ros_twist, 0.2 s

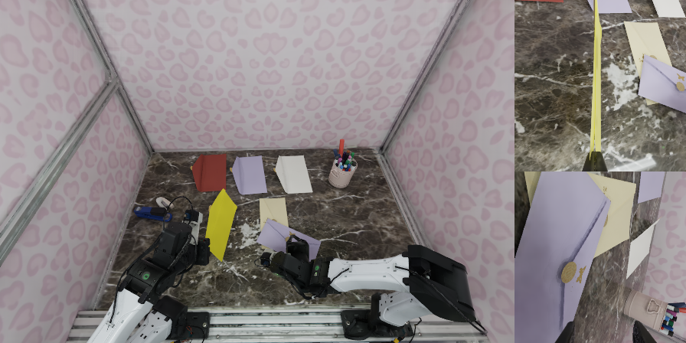R 226 -68 86, 83 4 -55, 55 5 83, 41. L 198 213 166, 63 -31 -71, -19 -95 25, 1. Camera -114 55 890, 63 0 -77, -1 -100 0

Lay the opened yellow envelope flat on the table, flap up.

right_twist: {linear: {x: 0.002, y: 0.006, z: 0.003}, angular: {x: 0.00, y: 0.00, z: -0.03}}
right_gripper: {position: 0.041}
left_twist: {linear: {x: 0.003, y: 0.082, z: -0.113}, angular: {x: -0.35, y: 0.00, z: 0.04}}
left_gripper: {position: 0.000}
